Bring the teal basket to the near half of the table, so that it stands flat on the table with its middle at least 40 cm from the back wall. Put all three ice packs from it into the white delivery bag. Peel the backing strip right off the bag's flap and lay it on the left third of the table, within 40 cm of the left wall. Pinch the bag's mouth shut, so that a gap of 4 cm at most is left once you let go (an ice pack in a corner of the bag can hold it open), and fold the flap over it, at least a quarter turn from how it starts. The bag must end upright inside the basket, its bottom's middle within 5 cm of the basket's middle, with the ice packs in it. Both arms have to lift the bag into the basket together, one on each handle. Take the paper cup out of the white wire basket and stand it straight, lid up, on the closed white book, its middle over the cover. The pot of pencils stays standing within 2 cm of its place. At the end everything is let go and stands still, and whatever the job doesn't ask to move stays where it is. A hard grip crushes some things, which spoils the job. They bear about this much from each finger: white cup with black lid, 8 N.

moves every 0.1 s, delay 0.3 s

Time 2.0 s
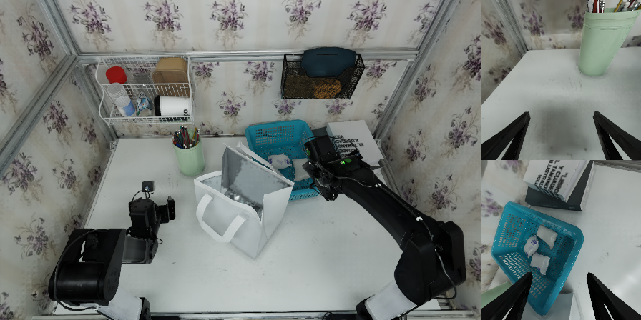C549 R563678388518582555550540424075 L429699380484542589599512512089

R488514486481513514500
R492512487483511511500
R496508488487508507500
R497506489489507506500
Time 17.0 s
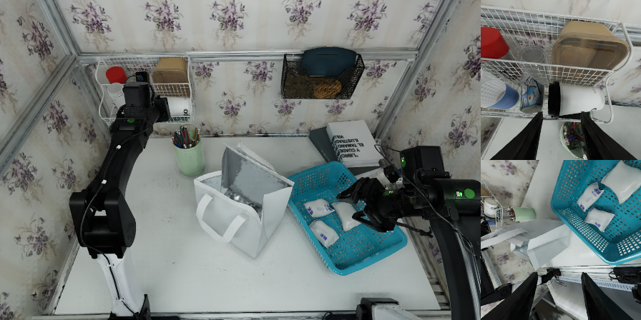C549 R560645342451578539565563457060 L434640433496544590600496507051

R463464497513477511506 L500502502
R463466495513476511508 L500504501
R463466495514476511505 L499504501
R463466493515476512507 L499502500
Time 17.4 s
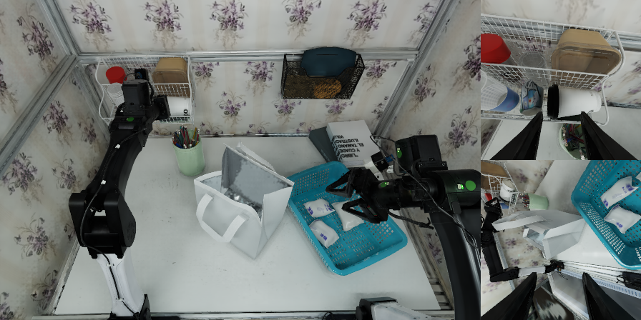C549 R552637341439571536566570473064 L434637433497542591600495506051

R464466492515476512505
R465466491515476513517
R465466490516475513514
R475475493513481510507
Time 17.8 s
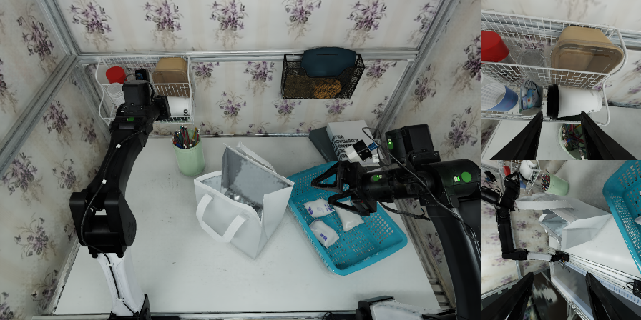C549 R541628339426561527562578494073 L434638433497543590600495506051

R477476493512483509500
R479477493512484509500
R478477492512483509500
R484482494510487508500
